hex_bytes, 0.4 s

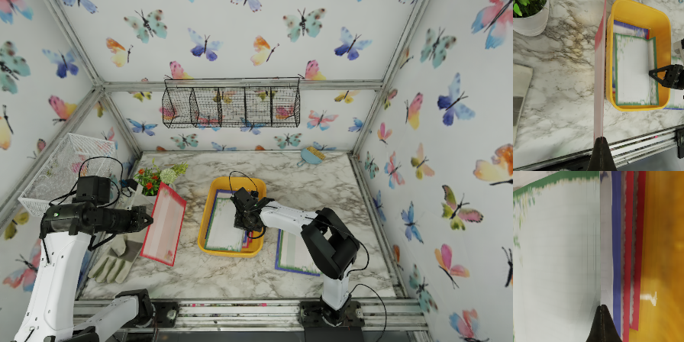R -53 835 416, -26 92 29, 95 30 -11, 1. L -330 631 327, 33 85 42, 94 -34 -6, 1. Camera 901, -1 77 63, 100 1 0

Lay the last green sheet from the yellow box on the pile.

8E180E4EAB4980794DFFF800800800800800800FFF
